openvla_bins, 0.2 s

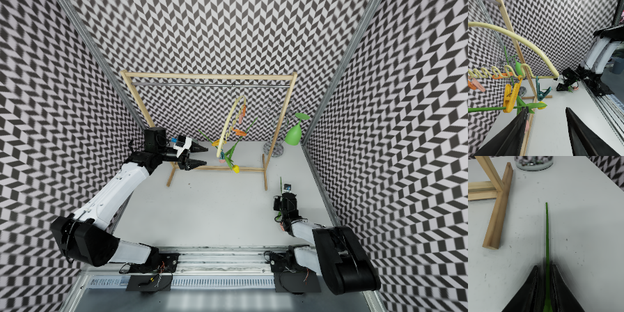R 265 237 813, 12 -18 98, 99 12 -10, 21. L -120 1 578, 99 6 14, 2 87 -49, 60. Camera 795, -1 -63 -77

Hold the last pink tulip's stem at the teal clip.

128 128 128 128 128 128 55 128 128 128 128 128 128 160
